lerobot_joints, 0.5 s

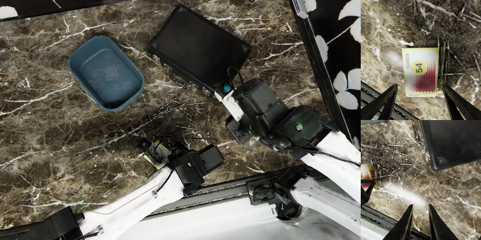R joints 29 65 52 -56 1 1, 218 -181 132, 31 16 -94, 48 -88 1, 30. L joints -71 109 73 -60 -15 -112, 138 20 36, 20 19 -96, 64 -77 -1, 86. Camera 126 -9 747, 19 -5 -98, -20 -98 1
{"right_j1.pos": 29.2, "right_j2.pos": 65.0, "right_j3.pos": 52.2, "right_j4.pos": -56.5, "right_j5.pos": 0.9, "right_j6.pos": 0.7, "right_grip.pos": 33, "left_j1.pos": -71.4, "left_j2.pos": 109.1, "left_j3.pos": 73.2, "left_j4.pos": -60.3, "left_j5.pos": -15.3, "left_j6.pos": -112.4, "left_grip.pos": 93}

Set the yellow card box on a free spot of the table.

{"right_j1.pos": 29.2, "right_j2.pos": 65.0, "right_j3.pos": 52.2, "right_j4.pos": -56.5, "right_j5.pos": 0.9, "right_j6.pos": 0.7, "right_grip.pos": 33, "left_j1.pos": -71.3, "left_j2.pos": 109.9, "left_j3.pos": 71.1, "left_j4.pos": -56.9, "left_j5.pos": -14.6, "left_j6.pos": -112.3, "left_grip.pos": 92}
